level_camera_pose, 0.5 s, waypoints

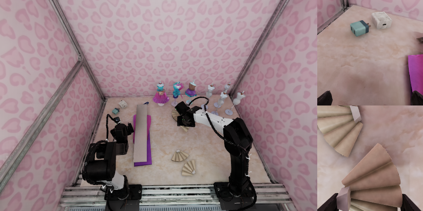R 167 808 507, 5 93 37, 100 -2 -8, 70. L -277 804 485, -28 47 84, 93 -8 35, 93. Camera 878, -2 77 64, 100 2 0
R542702377505593537600498492070 L431701371472547584593492535093

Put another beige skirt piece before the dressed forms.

R555704395495590544599500511069 L431701371472546584593492535093
